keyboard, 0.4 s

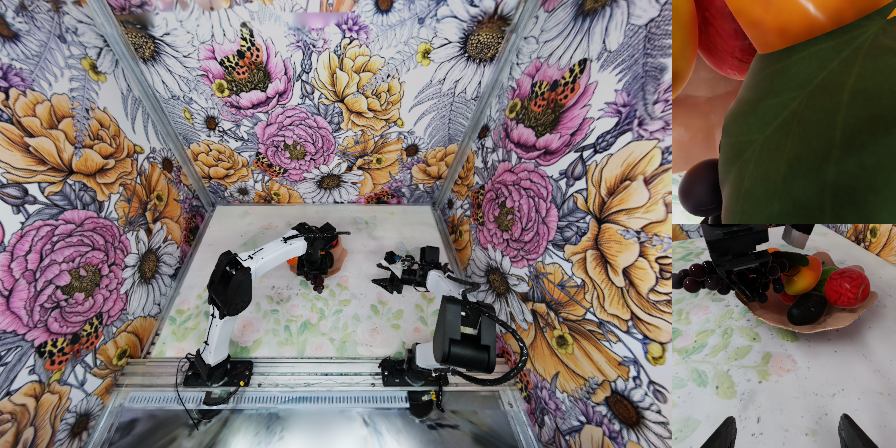R 149 761 415, -85 42 33, 37 1 93, 63. L -81 804 437, -1 100 4, 100 1 2, 62. Camera 889, 0 76 65, 100 0 0

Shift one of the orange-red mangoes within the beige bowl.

L> d1 r1 z32
